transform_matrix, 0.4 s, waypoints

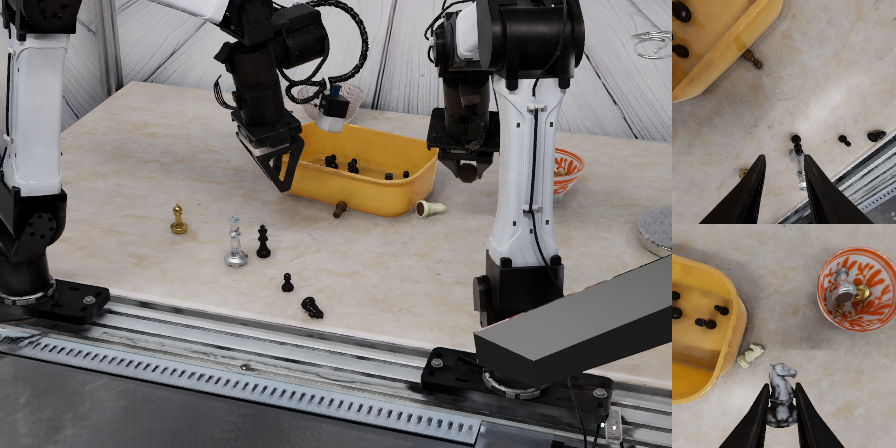R 390 -169 90, 45 2 -89, 8 -100 2, 29. L 262 68 103, 10 -13 -99, -75 -66 1, 38. Camera -965 -406 731, 84 27 -47, 30 -95 0
right matrix: 0.887 0.084 0.454 0.390 0.084 -0.996 0.019 -0.169 0.454 0.021 -0.891 0.090; gripper: 0.029
left matrix: 0.650 -0.754 0.099 0.262 -0.742 -0.657 -0.132 0.068 0.165 0.012 -0.986 0.103; gripper: 0.038

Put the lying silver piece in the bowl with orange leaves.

right matrix: 0.897 0.111 0.428 0.482 0.101 -0.994 0.047 -0.242 0.431 0.001 -0.902 0.113; gripper: 0.000
left matrix: 0.705 -0.708 0.043 0.213 -0.706 -0.706 -0.045 0.082 0.063 0.001 -0.998 0.054; gripper: 0.039
